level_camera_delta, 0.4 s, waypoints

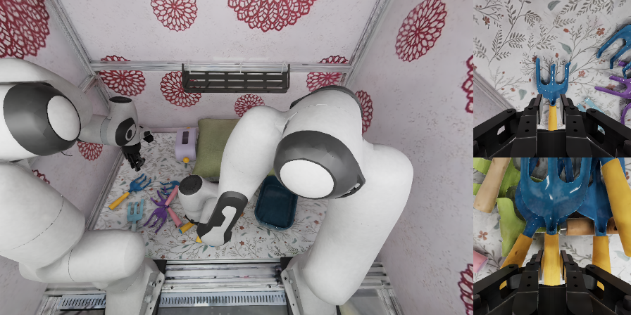R -126 827 307, 0 100 1, 95 0 -30, 21. L -447 740 546, -17 97 -15, 82 5 -57, 23. Camera 868, 1 78 63, 100 -1 0

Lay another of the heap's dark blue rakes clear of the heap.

R514427506498499499479 L500500500500500500499
